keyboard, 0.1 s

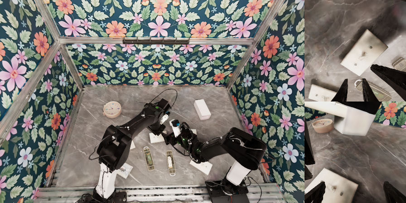R 112 841 443, -54 38 75, 82 3 58, 92. L 31 823 424, 6 99 11, 74 3 -67, 23. Camera 923, 1 79 61, 100 -2 0

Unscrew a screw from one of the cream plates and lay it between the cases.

L> f3 x1
